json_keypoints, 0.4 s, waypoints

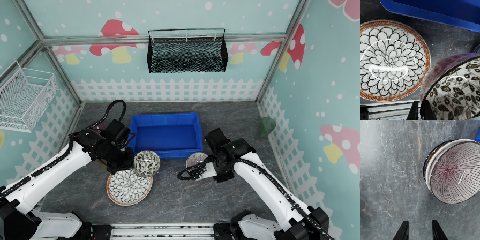R 193 -214 163, 18 5 -98, 94 29 19, 29. L 214 124 179, 12 -29 -95, 19 -93 31, 4. Camera -127 -69 884, 64 0 -77, -1 -100 0
{"right": {"points": [171.8, -220.2, 281.0, 170.3, -221.1, 158.5, 216.2, -207.1, 167.6]}, "left": {"points": [200.4, 159.6, 292.5, 216.5, 113.3, 182.3, 211.9, 135.2, 175.0]}}

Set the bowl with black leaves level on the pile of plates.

{"right": {"points": [178.4, -193.4, 277.3, 177.9, -194.6, 154.9, 222.6, -178.8, 164.1]}, "left": {"points": [185.2, 233.9, 261.9, 194.1, 191.2, 149.7, 190.8, 210.0, 144.0]}}
